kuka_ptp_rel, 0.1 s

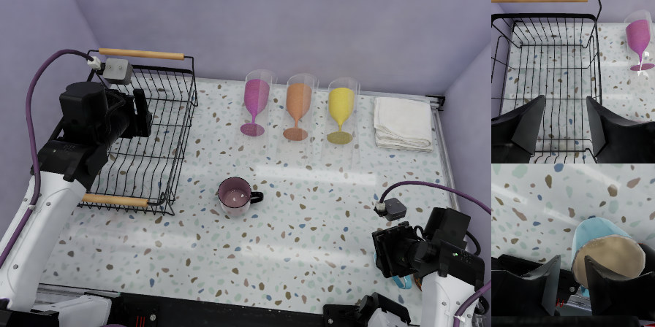R joints -27 48 41 -66 -16 -42, 133 -343 96, 35 12 -93, 31 -95 -1, 36. L joints -10 81 78 -26 -4 -2, 421 245 274, 87 -7 -49, -8 -100 -1, 57. Camera 5 -14 867, 44 1 -90, 1 -100 0

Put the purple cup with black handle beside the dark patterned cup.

R: PTP_REL {A1 0.11, A2 0.16, A3 0.95, A4 -0.78, A5 0.02, A6 0.10}
R: GRIP(35.9)
L: GRIP(56.2)
